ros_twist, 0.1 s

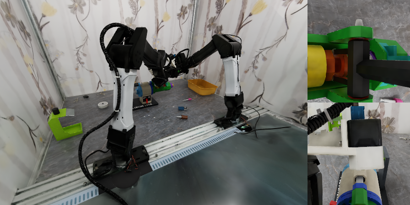R 395 -72 196, 0 99 -12, 100 0 3, 22. L 350 -57 142, 49 -49 -72, -1 -83 56, 13. Camera -328 326 430, 80 -37 -48, -42 -91 0

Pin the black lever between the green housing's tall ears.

right_twist: {linear: {x: 0.000, y: 0.000, z: 0.000}, angular: {x: 0.00, y: 0.00, z: 0.00}}
right_gripper: {position: 0.000}
left_twist: {linear: {x: -0.007, y: 0.013, z: 0.010}, angular: {x: 0.00, y: -0.02, z: 0.11}}
left_gripper: {position: 0.000}
